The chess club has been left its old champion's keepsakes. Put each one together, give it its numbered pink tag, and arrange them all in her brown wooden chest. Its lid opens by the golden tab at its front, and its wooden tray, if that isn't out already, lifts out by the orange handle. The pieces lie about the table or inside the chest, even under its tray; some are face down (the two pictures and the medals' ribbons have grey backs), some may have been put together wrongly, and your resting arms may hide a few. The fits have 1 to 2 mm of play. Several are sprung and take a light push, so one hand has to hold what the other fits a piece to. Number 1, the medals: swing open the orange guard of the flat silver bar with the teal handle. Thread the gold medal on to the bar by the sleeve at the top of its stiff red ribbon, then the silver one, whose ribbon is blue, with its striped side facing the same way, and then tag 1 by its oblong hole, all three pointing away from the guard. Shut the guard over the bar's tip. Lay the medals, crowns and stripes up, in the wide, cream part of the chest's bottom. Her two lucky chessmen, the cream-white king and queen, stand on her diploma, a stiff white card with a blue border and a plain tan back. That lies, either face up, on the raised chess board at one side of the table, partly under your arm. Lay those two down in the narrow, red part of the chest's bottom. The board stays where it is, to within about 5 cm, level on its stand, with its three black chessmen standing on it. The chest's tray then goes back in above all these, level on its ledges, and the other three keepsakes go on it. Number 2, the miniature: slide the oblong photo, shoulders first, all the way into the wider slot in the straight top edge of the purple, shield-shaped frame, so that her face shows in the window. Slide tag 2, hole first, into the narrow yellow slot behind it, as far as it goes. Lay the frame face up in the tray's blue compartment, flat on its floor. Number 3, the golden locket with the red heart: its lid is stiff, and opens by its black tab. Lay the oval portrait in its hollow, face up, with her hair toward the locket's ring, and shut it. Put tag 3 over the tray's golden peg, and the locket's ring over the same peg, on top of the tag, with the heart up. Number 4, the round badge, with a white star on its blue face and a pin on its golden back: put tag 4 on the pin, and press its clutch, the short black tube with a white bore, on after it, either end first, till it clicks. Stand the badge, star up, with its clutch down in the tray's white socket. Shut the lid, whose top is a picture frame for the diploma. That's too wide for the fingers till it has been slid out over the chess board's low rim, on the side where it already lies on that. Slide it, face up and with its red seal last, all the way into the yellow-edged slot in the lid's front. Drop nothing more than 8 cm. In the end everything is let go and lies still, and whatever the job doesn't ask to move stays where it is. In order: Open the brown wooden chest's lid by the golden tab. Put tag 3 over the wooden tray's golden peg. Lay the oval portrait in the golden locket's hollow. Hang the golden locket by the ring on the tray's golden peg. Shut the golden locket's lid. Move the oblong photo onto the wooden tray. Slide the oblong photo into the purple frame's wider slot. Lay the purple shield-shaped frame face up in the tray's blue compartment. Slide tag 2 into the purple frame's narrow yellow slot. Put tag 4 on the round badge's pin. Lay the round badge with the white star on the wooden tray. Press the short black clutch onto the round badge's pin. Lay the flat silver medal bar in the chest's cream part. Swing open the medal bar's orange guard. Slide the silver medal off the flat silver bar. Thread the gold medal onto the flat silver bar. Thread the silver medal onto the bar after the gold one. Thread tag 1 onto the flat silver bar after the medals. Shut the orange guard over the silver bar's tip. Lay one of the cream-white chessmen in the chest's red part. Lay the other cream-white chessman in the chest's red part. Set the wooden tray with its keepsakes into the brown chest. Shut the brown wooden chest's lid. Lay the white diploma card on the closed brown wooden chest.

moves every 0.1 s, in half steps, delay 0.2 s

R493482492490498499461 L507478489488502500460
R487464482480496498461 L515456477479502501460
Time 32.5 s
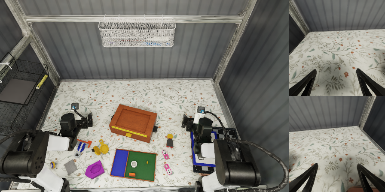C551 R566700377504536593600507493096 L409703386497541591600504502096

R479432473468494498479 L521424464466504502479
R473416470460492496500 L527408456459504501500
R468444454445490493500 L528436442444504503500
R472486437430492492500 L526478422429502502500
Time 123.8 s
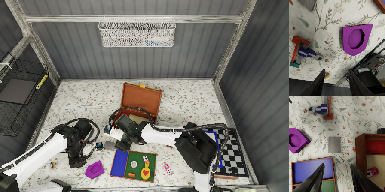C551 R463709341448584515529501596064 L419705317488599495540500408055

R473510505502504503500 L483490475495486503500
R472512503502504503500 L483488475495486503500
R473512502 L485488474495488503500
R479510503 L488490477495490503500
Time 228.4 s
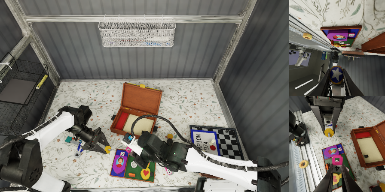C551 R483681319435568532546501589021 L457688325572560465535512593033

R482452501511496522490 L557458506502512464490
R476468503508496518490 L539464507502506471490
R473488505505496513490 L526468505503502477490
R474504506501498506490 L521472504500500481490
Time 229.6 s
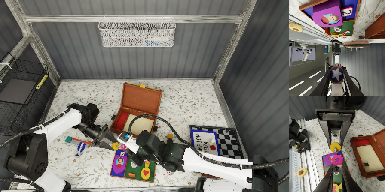C551 R477678322428560535544500590021 L466682326579547461543502590033

R493508500
R493508500
R495508499
R495508499
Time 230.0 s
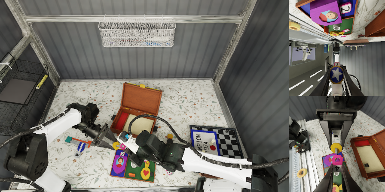C551 R477678322428559535544500590021 L467681326580546461543502590033

R496504498
hold
hold
hold
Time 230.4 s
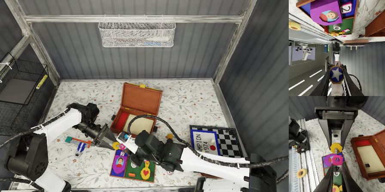C551 R476679322428560535544500590021 L467681326580546461543502590033

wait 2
R494502501
R489502502499500503490
R486500504
R484500505
R485500506
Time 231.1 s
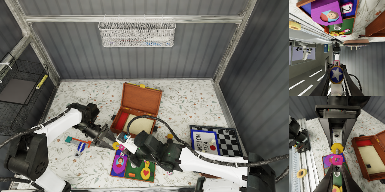C551 R475680322428560534543501590021 L467681326580546461543503590033

R489498504
R493494504
R495490503
R497492502
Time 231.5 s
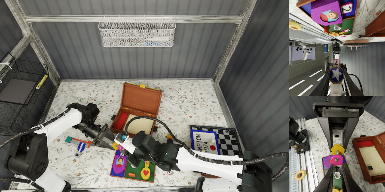C551 R474681322427560534543501590021 L467681326580546461543503590033

R497492502
R497494502
R498494501
R498494501
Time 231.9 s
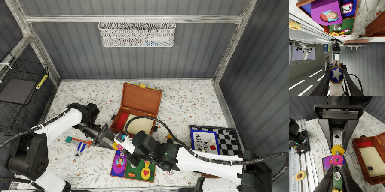C551 R474681322427559534543501590021 L467681326580546461543503590033

R498494501
R498494501
R498494501
R499494503
R499494503
R499494503
R499494503
R499496503
hold
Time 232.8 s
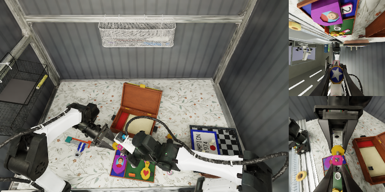C551 R473680322427559534543502590021 L466682326579546461543503590033

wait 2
R503498501497500499490
R506496499495500496490
R503500498495500496490
R502508499495500496490
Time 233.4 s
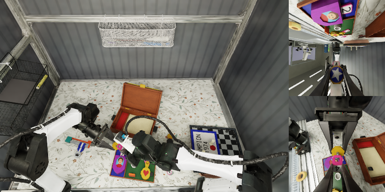C551 R473679322426559534543502590021 L466682326579546461543503590033

R506516499495500496490
R506518499494500494490
R506516499495500496490
R506516499495500496490
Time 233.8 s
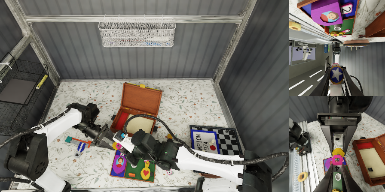C551 R472678322426558533542502590021 L466682326579546461543503590033

R507516500495502496490
R507516500497502495490
R506516499497502495490
R506514499
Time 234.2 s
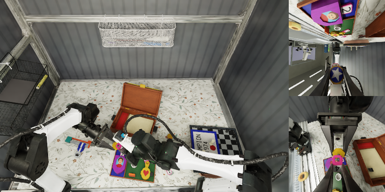C551 R472678322426559533543503590021 L466682326579546461543503590033

R506510499
R504508500
R504506500
R503504501
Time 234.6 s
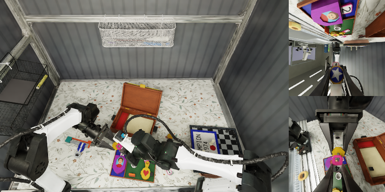C551 R473679322427560533543503590021 L466682326579546461543503590033

R503504501
R503504501
R503504501
R503504501
R503504501
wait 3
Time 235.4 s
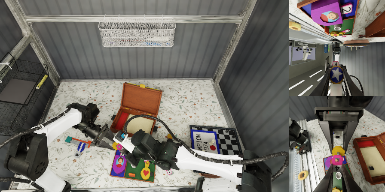C551 R473680322427561532543503590021 L466682326579546461543503590033

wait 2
R503496501
R507494500
R504496502
R500498500
R497496499
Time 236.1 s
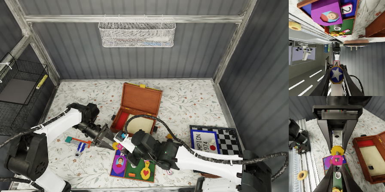C551 R474680322428561533544503590021 L466682326579546461543503590033

R497496499
R497496499
R496496498
R498496497
R498496497
R496496498
R496496498
R496496498
R497496499
R497496499
R499496498
R499496498
R499496498
R497496499
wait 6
R498498501
R496498500
R494500501
R493500504
R491504505
R491506505
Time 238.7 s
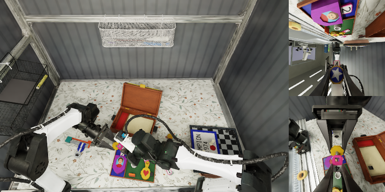C551 R473680322427560533543503590021 L466682326579546461543503590033

R487510505
R485510509
R482512508
R481510511
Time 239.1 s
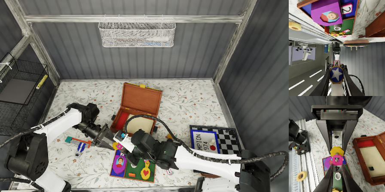C551 R472681323427561533543503590021 L466682326579546461543503590033

R485504509
R488500507
R491498505
R494498506
